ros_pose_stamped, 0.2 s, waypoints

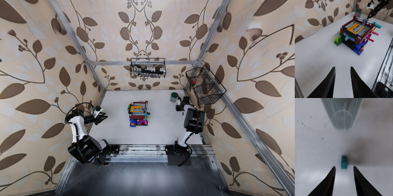R 405 -390 51, 49 5 -87, 9 -100 0, 42. L 224 315 226, 56 -61 -56, -74 -67 0, 34. Camera -140 -64 896, 64 2 -77, 1 -100 -2
right_pose: {position: {x: 0.4046, y: -0.3897, z: 0.0505}, orientation: {x: -0.966, y: -0.042, z: -0.255, w: 0.013}}
right_gripper: {position: 0.0418}
left_pose: {position: {x: 0.2235, y: 0.3146, z: 0.2256}, orientation: {x: 0.808, y: -0.358, z: 0.429, w: 0.187}}
left_gripper: {position: 0.0343}

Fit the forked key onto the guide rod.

right_pose: {position: {x: 0.4101, y: -0.3895, z: 0.0394}, orientation: {x: -0.968, y: -0.039, z: -0.248, w: 0.011}}
right_gripper: {position: 0.0419}
left_gripper: {position: 0.0346}
